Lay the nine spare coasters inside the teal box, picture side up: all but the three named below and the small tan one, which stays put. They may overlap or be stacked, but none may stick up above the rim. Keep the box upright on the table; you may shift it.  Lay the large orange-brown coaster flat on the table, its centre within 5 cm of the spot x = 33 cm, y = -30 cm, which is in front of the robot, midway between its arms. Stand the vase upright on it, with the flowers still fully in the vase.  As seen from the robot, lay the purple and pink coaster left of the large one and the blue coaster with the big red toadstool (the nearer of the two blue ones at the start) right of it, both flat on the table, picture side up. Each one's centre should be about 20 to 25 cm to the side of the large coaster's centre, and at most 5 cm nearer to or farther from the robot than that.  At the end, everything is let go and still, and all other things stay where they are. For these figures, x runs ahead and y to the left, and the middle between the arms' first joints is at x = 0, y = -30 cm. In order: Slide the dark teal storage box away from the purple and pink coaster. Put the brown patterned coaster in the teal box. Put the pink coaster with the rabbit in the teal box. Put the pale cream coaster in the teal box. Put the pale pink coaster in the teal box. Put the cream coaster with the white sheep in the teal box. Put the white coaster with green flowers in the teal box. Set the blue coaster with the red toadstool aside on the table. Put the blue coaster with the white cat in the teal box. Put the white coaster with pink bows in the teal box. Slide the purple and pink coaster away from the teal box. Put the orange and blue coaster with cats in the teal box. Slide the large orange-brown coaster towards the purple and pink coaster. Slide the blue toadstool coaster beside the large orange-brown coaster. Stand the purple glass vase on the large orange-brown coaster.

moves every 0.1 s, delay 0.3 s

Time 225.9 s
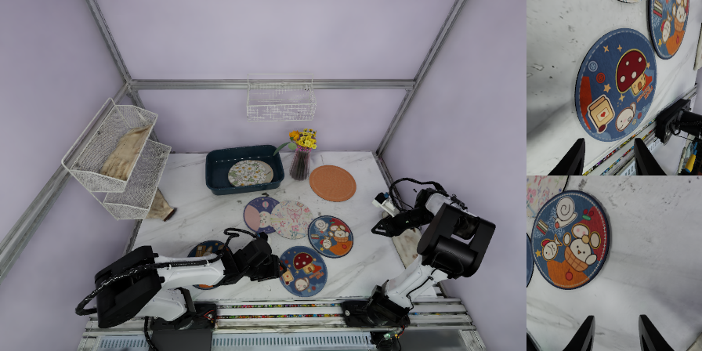C550 R607703348450585515577535554039 L517704311567573514574433495039

L494510495498500505500
L494510495498500505500
L494510495498500505500
L494510495498501505500
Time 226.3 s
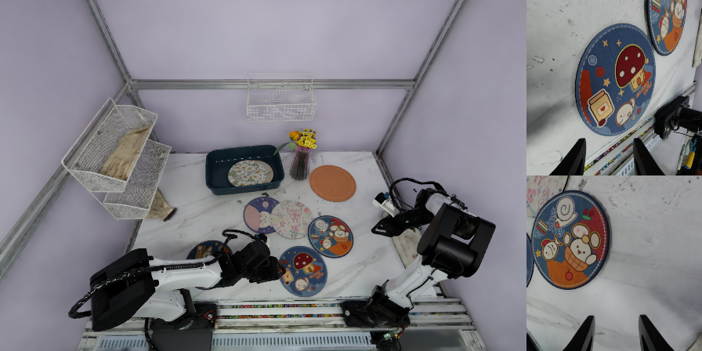C550 R607703348450585515577535554039 L516705310567573514574433495039

L495509495498501504500
L496508497499500503500
L497506498
L499504499
L500503500
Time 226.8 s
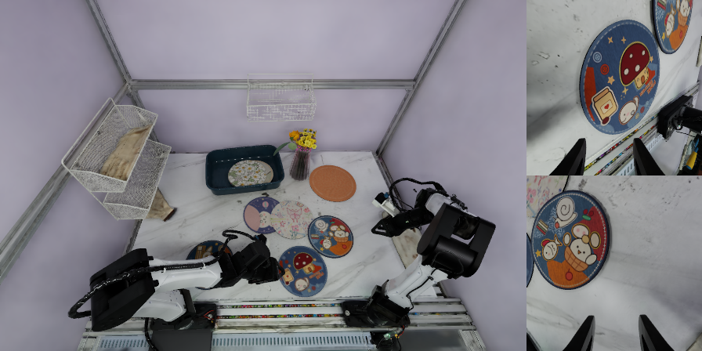C550 R607703348450585515577535554039 L515706309565575513576435496039

hold
hold
hold
hold
